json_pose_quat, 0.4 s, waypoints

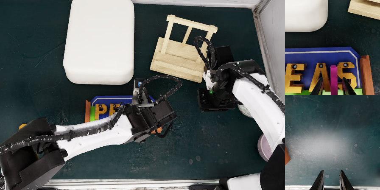R 264 -263 106, 0 0 -100, 1 -100 0, 26. L 274 -43 66, 58 -2 -82, -2 -100 1, 32. Camera -5 5 860, 38 -7 -92, -3 -100 7
{"right": {"position": [0.264, -0.263, 0.106], "rotation": [0.001, -1.000, -0.006, 0.000], "gripper": 0.026}, "left": {"position": [0.274, -0.043, 0.066], "rotation": [0.009, 0.953, -0.010, 0.304], "gripper": 0.032}}

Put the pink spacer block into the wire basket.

{"right": {"rotation": [0.001, -1.000, -0.007, -0.001]}, "left": {"position": [0.275, -0.045, 0.053], "rotation": [0.000, 0.955, -0.005, 0.296]}}
